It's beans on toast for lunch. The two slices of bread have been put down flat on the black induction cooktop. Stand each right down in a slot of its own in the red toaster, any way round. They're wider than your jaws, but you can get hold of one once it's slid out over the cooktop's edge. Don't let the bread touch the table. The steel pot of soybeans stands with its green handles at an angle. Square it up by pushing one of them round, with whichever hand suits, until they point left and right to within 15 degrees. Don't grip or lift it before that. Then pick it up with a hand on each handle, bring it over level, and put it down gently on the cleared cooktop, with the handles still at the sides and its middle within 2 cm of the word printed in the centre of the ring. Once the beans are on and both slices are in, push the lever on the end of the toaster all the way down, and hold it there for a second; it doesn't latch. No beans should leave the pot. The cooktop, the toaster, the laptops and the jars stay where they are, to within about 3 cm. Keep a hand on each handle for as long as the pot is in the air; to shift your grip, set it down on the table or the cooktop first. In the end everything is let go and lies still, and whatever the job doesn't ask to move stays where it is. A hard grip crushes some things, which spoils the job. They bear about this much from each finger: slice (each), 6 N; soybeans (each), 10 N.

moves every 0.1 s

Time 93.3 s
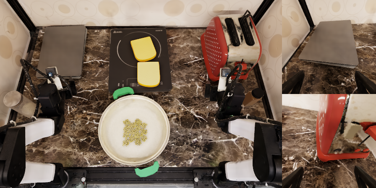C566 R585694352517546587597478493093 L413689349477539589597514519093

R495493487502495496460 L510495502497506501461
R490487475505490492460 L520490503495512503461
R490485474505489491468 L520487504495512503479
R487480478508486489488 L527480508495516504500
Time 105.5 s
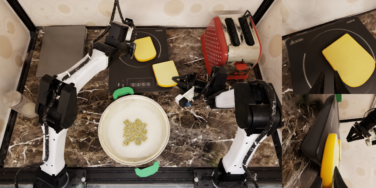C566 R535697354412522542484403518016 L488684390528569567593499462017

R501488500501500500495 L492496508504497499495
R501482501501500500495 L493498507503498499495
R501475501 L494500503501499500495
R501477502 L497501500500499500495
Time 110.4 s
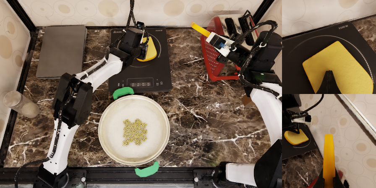C566 R561638368447521582550430550011 L501691395529563572593498465000

R538478514483522516500 L510522498495499504500
R539482514482522516500 L504522498495499504500
R540489515482522516500 L499524497495499504500
R542497517481522516500 L499524498496499504500
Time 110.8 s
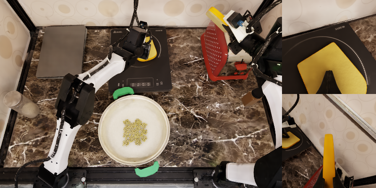C566 R571628372461525588568443546011 L503691395528564572594498465000

R543507519479522517500 L499523498496499503500
R545512520479522517500 L499523499496500503500
R545513519480522517500 L500521498497500503500
R546513519481522516500 L500514498498500502500
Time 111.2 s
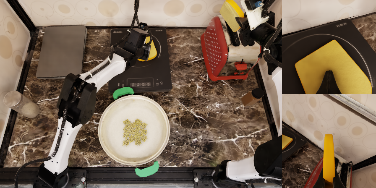C566 R582627378474535590583461539011 L503694395527565571594499465000

R546514518481522516500 L500512497
R547515518482522516500 L499511497
R544517516482521516500 L499510497
R539517513484519514500 L499510497
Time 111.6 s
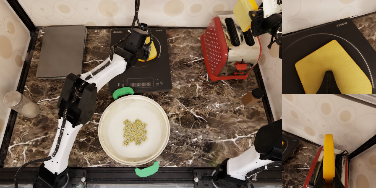C566 R595627384486546588594478526011 L503694395526565571594500466000

R533516511486516513500 L499509497
R523515506489511509500 L500509497
R520514505491510508500 L499508497
R519513505492509507500 L499508497
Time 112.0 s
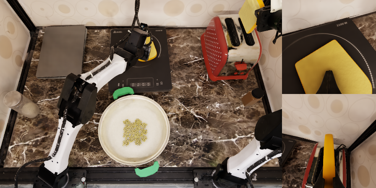C566 R601629386491553584598487518011 L503694395526565571594500466000

R519511506493509506500 L500508497
R519511507494508506500 L499508497
R518511506494507505500 L499508497
R517511506495507505500 L499508497
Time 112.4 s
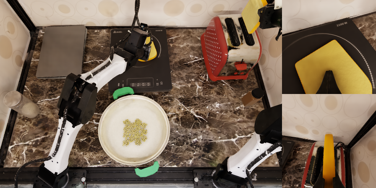C566 R604629387494556582599492513011 L503694395526565571594500466000

R517510506495507505500 L499507497
R516510505495507504500 L499507497
R514510505496505503500 L499507497
R511510504497504502500 L499507497
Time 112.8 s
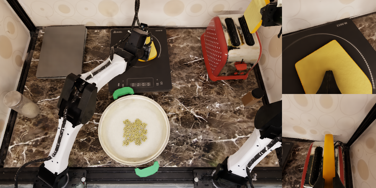C566 R606630388496558581599495509011 L503694395527565571594500466000

R509510503497503502500 L499507497
R509509504498503502500 L499507497
R509508504499502502500 L499506497
R509508504 L498506497
